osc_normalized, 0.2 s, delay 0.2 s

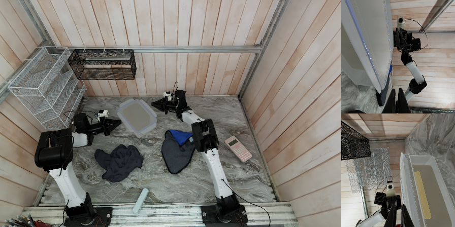R 580 33 113, 22 97 -11, -8 -9 -99, 5. L 434 219 128, 40 -91 -8, 3 -8 100, 6. Camera -122 -64 890, 63 -1 -78, -1 -100 0

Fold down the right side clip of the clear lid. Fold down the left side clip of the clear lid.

[-0.010, 0.012, -0.012, 0.008, -0.005, -0.004, 0.90, 0.019, -0.027, -0.022, -0.003, 0.009, -0.002, 0.90]
